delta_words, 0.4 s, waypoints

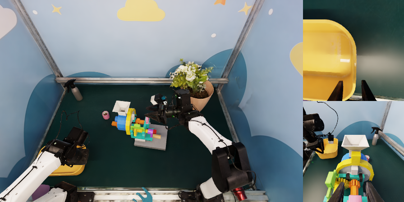R -13 642 455, -96 25 16, 16 -2 99, 37. L -347 803 285, -11 97 22, 99 11 4, 30. Camera 898, 0 77 63, 100 0 0

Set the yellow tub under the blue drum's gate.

R right 0 tipaway 0 close 1 L down 35 away 16 tipaway 2 cw 1 tipright 1
